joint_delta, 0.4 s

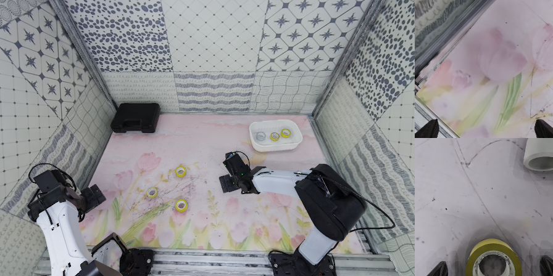R joints 38 99 48 -11 11 16, 312 -87 23, 47 16 -87, 34 -94 1, 80. L joints 43 49 41 -58 0 1, 146 443 132, 30 28 -91, 69 -73 0, 93. Camera -91 -11 805, 63 4 -77, 3 -100 -3

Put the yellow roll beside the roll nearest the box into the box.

R499502499504492499501
